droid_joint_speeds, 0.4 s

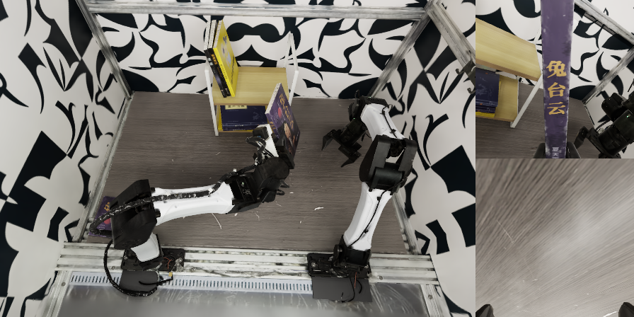R joints -8 128 109 -83 -10 37, 388 -333 70, -16 21 -96, -73 -68 -3, 90. L joints -66 96 70 19 -51 -38, 300 -83 294, 95 -28 -10, -19 -84 51, 12. Camera -125 38 904, 50 0 -86, 3 -100 2

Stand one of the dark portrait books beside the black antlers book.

[0.00, -0.10, 0.02, -0.01, 0.00, 0.00, 0.01, 0.04, -0.22, 0.24, 0.09, -0.37, 1.14, 1.00]
